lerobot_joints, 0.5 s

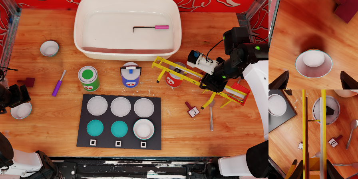R joints 4 90 84 -75 -12 -54, 303 -251 173, 13 22 -97, 85 -53 0, 36. L joints 31 92 62 -59 0 1, 235 442 64, 1 0 -100, 49 -87 0, 87. Camera -12 18 860, 38 -3 -93, 1 -100 3
{"right_j1.pos": 3.9, "right_j2.pos": 90.5, "right_j3.pos": 84.3, "right_j4.pos": -75.5, "right_j5.pos": -11.9, "right_j6.pos": -53.8, "right_grip.pos": 41, "left_j1.pos": 30.9, "left_j2.pos": 92.0, "left_j3.pos": 61.9, "left_j4.pos": -59.3, "left_j5.pos": -0.2, "left_j6.pos": 1.3, "left_grip.pos": 99}

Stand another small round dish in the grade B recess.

{"right_j1.pos": 3.9, "right_j2.pos": 90.5, "right_j3.pos": 84.3, "right_j4.pos": -75.5, "right_j5.pos": -11.9, "right_j6.pos": -53.8, "right_grip.pos": 0, "left_j1.pos": 31.0, "left_j2.pos": 93.0, "left_j3.pos": 58.5, "left_j4.pos": -55.6, "left_j5.pos": -0.2, "left_j6.pos": 1.7, "left_grip.pos": 100}
